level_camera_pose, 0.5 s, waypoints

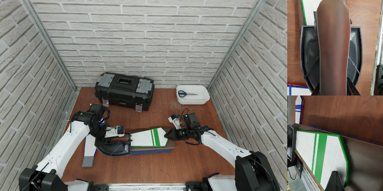R 154 768 311, -72 68 14, 69 67 26, 0. L -159 708 257, 37 93 -4, 9 -8 -99, 27. Camera 864, 2 78 63, 100 -2 0
R538692328428568514569567526000 L460677314537593496509492401027

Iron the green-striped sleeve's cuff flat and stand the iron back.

R540694327432572513573565523000 L446655325539591511540494408000
